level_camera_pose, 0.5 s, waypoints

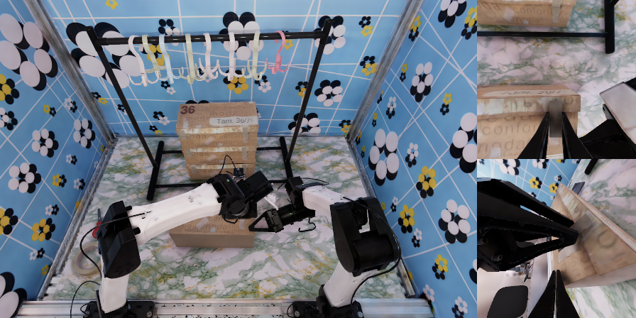R 41 743 336, -93 29 -24, 14 86 50, 0. L 5 724 390, 10 91 39, 100 -10 -2, 17. Camera 879, -1 77 64, 100 1 0
R510686334407529476514586550000 L501681347510591539600490498017

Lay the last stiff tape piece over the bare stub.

R510688334409534476517583553000 L501683347508592539600491499012
